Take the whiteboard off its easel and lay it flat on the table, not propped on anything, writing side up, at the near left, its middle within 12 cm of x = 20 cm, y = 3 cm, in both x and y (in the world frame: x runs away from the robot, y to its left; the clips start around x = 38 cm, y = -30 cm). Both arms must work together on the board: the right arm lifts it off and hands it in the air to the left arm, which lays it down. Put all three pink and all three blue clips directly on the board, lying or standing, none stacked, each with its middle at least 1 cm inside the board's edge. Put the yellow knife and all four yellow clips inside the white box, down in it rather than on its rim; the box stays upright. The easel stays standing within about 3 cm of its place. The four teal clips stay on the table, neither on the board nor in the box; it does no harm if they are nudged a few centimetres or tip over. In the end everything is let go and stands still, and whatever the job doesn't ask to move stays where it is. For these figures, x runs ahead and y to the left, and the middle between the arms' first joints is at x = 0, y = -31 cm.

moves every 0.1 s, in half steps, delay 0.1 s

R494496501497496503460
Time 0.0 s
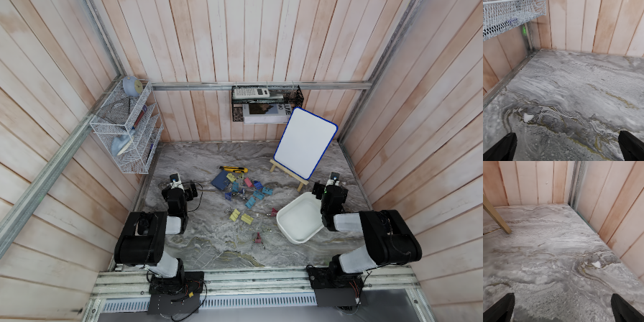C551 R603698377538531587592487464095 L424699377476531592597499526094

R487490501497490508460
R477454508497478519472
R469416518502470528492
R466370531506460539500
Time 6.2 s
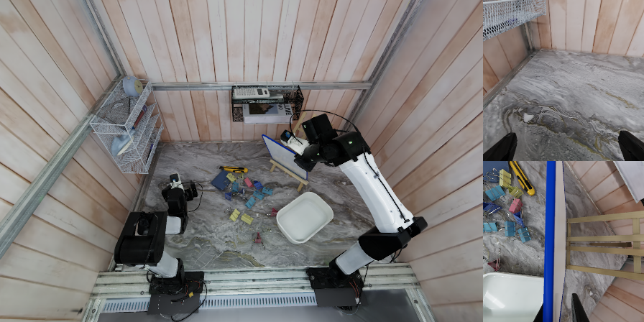C551 R551641369487582556560461570020 L424699377476531592597499526094

R514500492496504495500
R514498492496504495500
R512498492
R507502497
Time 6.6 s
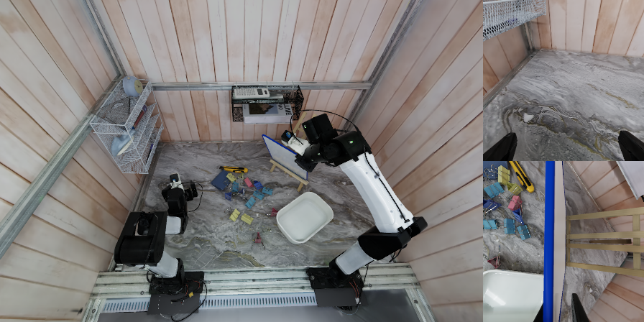C551 R552640369489582556561461569020 L424699377476531592597499526094

R505502498
hold
hold
hold
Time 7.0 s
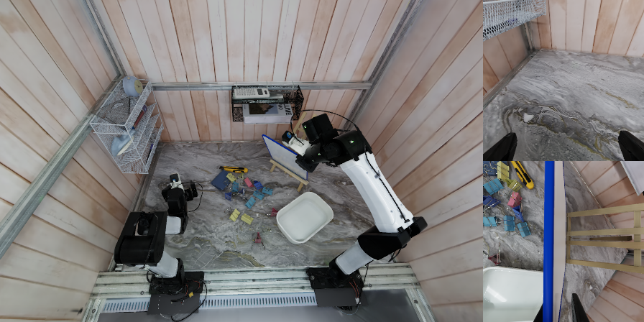C551 R553641368490583555561461570020 L424699377476531592597499526094

hold
R499500503500500500480
R499500503502500499480
R498500501500500500494
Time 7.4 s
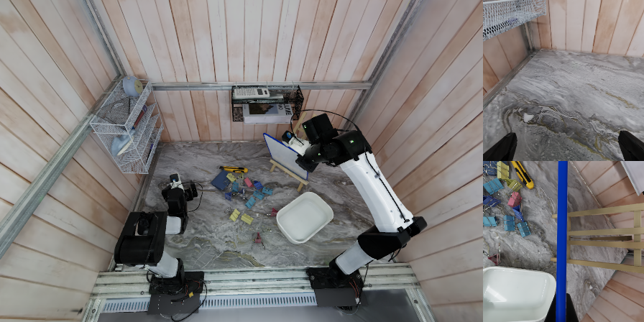C551 R553640368491583555561461569006 L424699377476531592597499526094

R497502499501498502495
R498502501501498502495
hold
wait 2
R497492499
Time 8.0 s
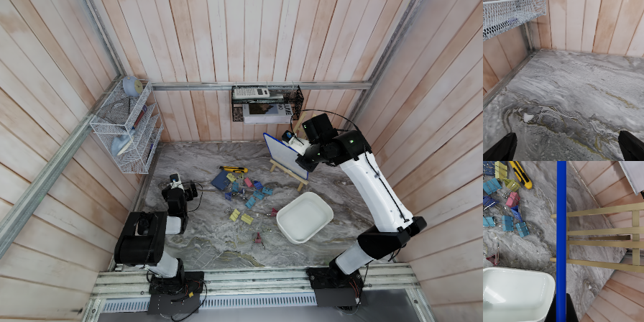C551 R553640368491583555561461569006 L424699377476531592597499526094

R497484499
R497470499
R497458499
R499456498
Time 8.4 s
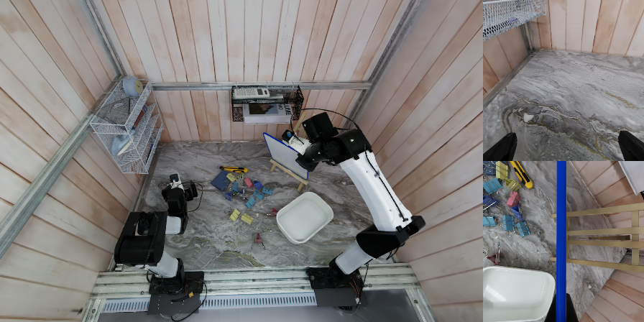C551 R553639368491583555560461569006 L424699377476531592597499526094

R501464497
R504478494
R503488497
R502490499
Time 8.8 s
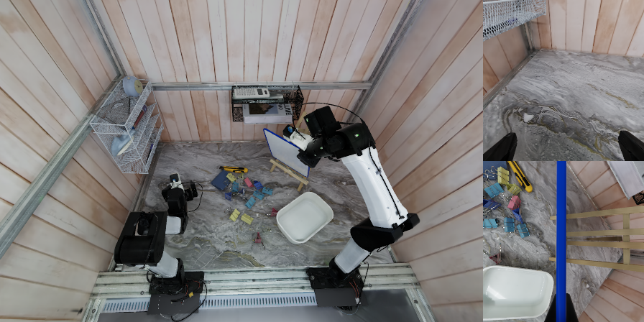C551 R553635368491583555561461569006 L424699377476531592597499526094

R499488503
R498486505
R498486505
R500486504
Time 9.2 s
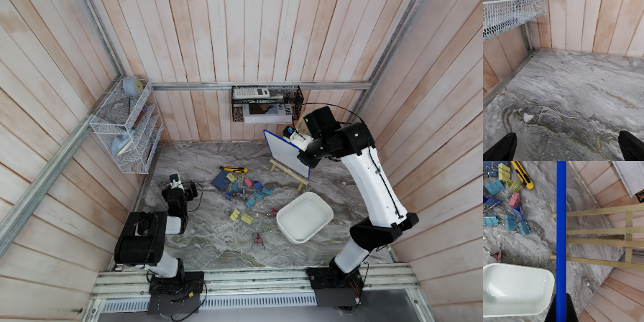C551 R553635368491584554560462570006 L424699377476531592597499526094

R499492503
R499494503
hold
hold
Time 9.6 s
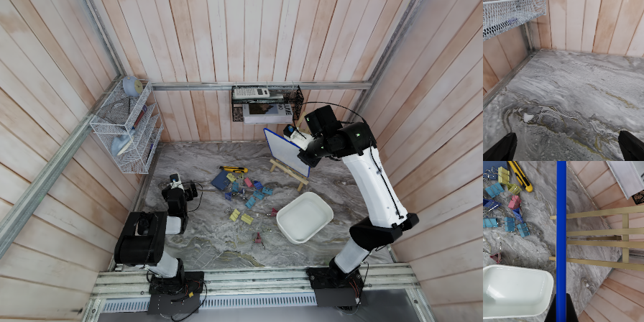C551 R553634368491583555561461569006 L424699377476531592597499526094

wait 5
R489488500503504512495 L501492497500500509460
R478480501505508526495 L500484496500500520460
R466470498507514541495 L514468483498504549473
R459464497508518551495 L529448472496508574493
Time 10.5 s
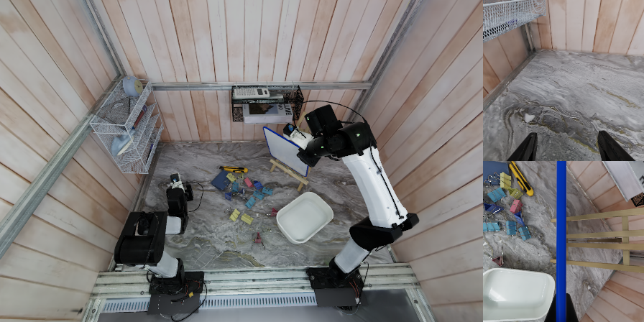C551 R552633369487582556563463568006 L425698377475531592597503526054

R454460490506518561495 L551428457495512601500
R449456488504518566495 L556420449493510617500
R434456490500518577495 L560428438489506626500
R423458495497518585495 L556434433485500627500
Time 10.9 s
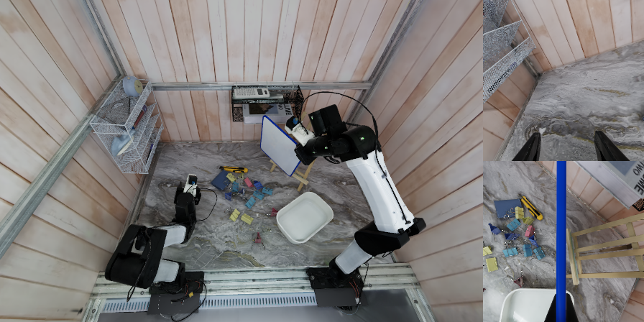C551 R546630369472576559576480561006 L437688371475519595588545515049

R415470501489516588495 L550436431482496626500
R408476506486512590495 L546438431481492623500
R401488514481508590495 L543444430482488616500
R398498517477506589495 L542450433481488609500
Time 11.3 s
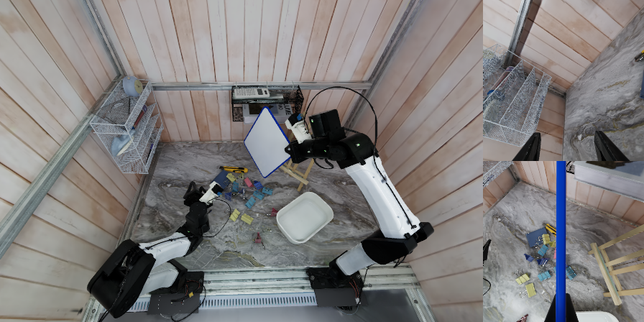C551 R536631370452566558584514553006 L451676361474506596549587508049

R397508520473502587495 L536456444483488589500
R397510520471500587495 L528454455488490571500
R397508515471496587495 L516460473494492545500
R396506514471494587495 L509466487498494525500
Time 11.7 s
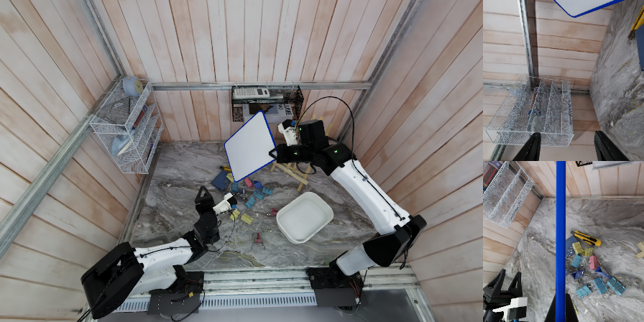C551 R525640373436557551577547544006 L460672353475502597511599501049

R397506509471490586495 L502474495500494511500
R396508507470486584495 L501478497502496504500
R400516506468482580495 L502480499
R406522501468478576495 L501480502
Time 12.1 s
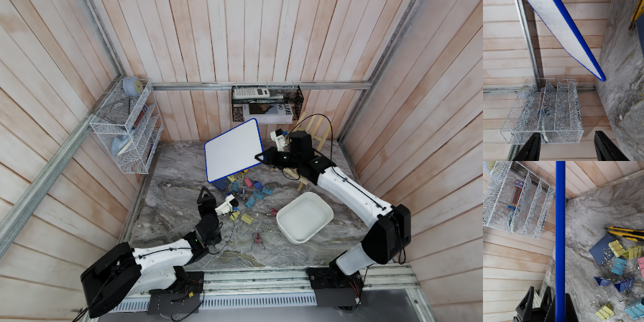C551 R510650376417537542551582528006 L461670351473501596500600499049

R414520495470478570495 L503480501
R421516490473478567495 L503480501
R425518485473478562495 L503482501
R431526483474478560495 L500488500
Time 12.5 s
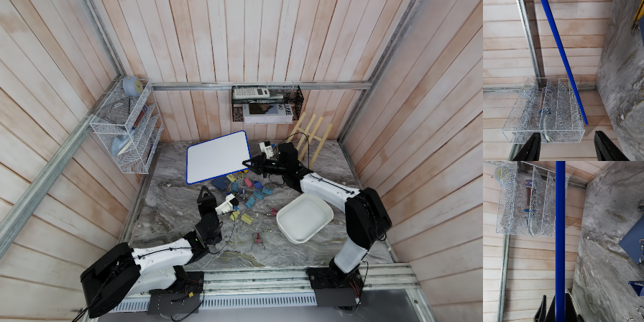C551 R498662378407519532523597511006 L461669351472500596500600500049

R445530481478482545495 L500496500
R458534479481484531495
R476506480491490519495
R487484482500492515495
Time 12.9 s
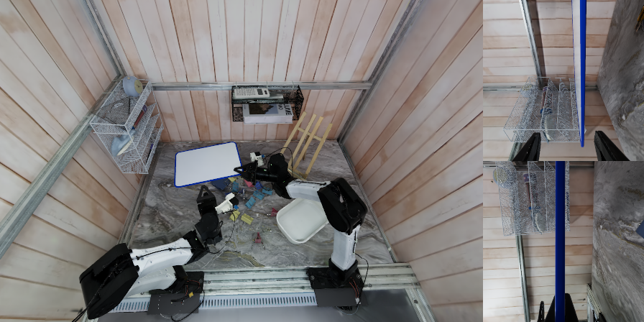C551 R490673378403507525507600497006 L461668351472500596501600501049

R495476485505496511495
R496484486504496509495
R496490486502496505495
R496494486502496504495
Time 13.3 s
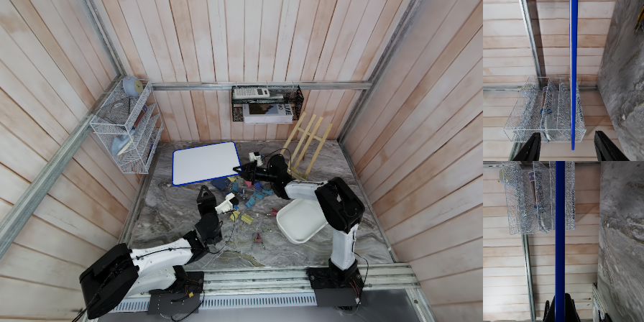C551 R489671378403502523501600496006 L461668351472500596501600501049

R496498486
R498500490
R499500494
hold
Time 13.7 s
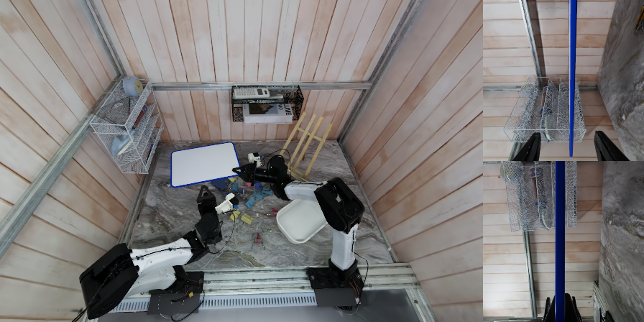C551 R488671376402501522500600496006 L461668351472500596501600501049

hold
hold
L503502512500504500500
L505504522499508498500
L502506543497510497500
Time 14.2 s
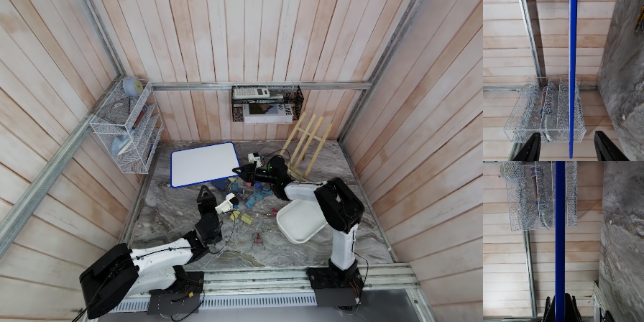C551 R488671376402501521500600496006 L461668351472500596501600501049

L497506561498512495500
L490508570495512494500
L489512573495512494500
L491510557498508495500
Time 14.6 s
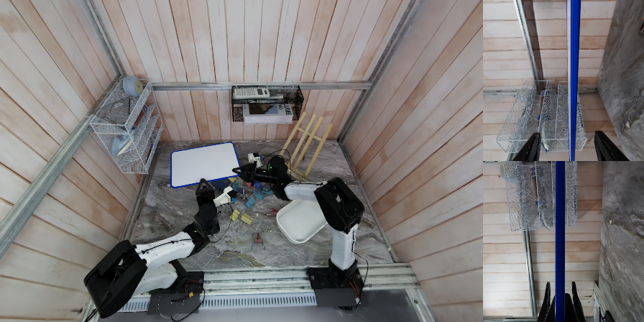C551 R488671376402501521500600496006 L459668360473502596501600499049

L493510543498506495500
L497506523499506494460
L499498513501504493460
L501498506502504495471
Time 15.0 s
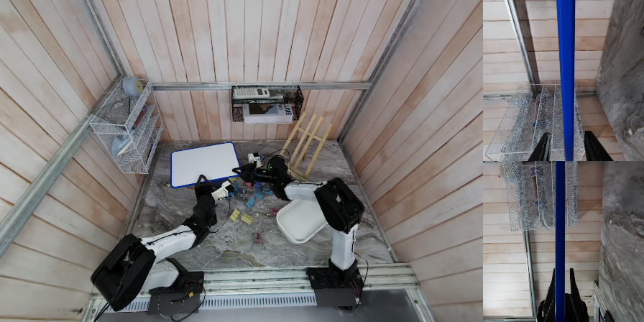C551 R488671376402501521500600496006 L457670366474504597501600496020

L500500504502502495491
L500500504503502497495
L500500504
hold
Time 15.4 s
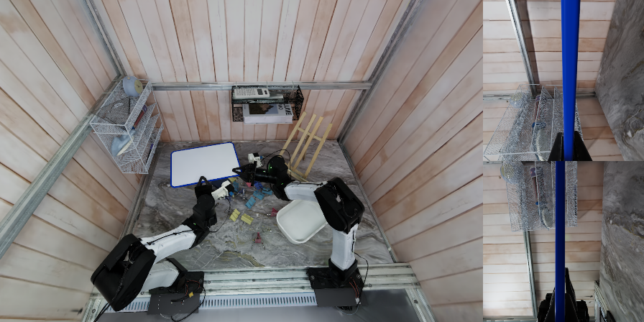C551 R488671376402501522500600496006 L457670367475504597502600496006

hold
hold
hold
hold
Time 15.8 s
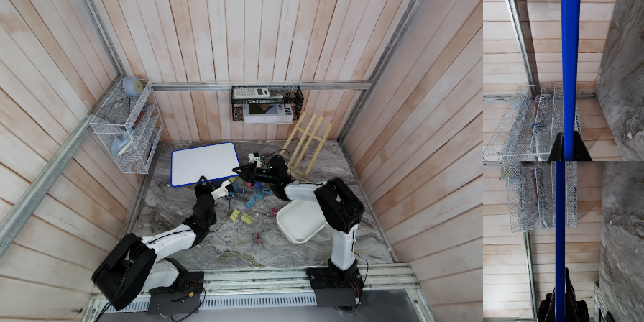C551 R488671376403501522500600496006 L457670367475504597503600497006

hold
R499498498502498499540
R499498498502498499540
R499500498500500500527
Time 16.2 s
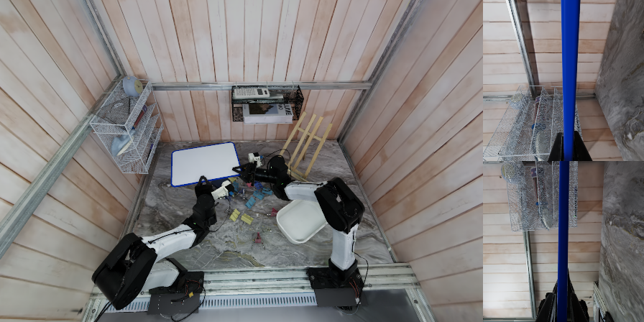C551 R488671376402500522500600498030 L457670367476504597503600497006

R499504503 L497498497
R499508503 L497498497
R499508503 L497498497
R510508502 L497500497
